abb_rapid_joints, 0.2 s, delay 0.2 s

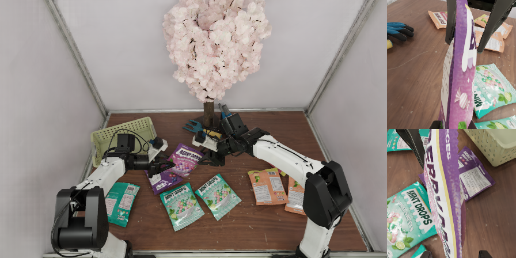R joints 33 106 87 -35 -38 -37, 336 39 177, 4 77 -64, 99 -10 -6, 40. L joints 0 89 55 -28 66 51, 322 154 168, 20 -91 -36, -95 -26 15, 20. Camera -112 52 882, 64 2 -76, 0 -100 -2
T_ROB_R: MoveAbsJ [32.9,106.3,87.3,-35.5,-38.1,-37.4], vmax, fine, tool0;
T_ROB_R: g_MoveTo 39.8;
T_ROB_L: MoveAbsJ [-0.1,88.6,55.0,-28.0,66.0,50.8], vmax, fine, tool0;
T_ROB_L: g_MoveTo 20.4;

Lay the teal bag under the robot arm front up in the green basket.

T_ROB_R: MoveAbsJ [31.3,100.6,85.5,-38.3,-40.5,-31.0], vmax, fine, tool0;
T_ROB_R: g_MoveTo 39.9;
T_ROB_L: MoveAbsJ [5.2,91.2,60.6,-32.6,67.6,42.0], vmax, fine, tool0;
T_ROB_L: g_MoveTo 0.0;
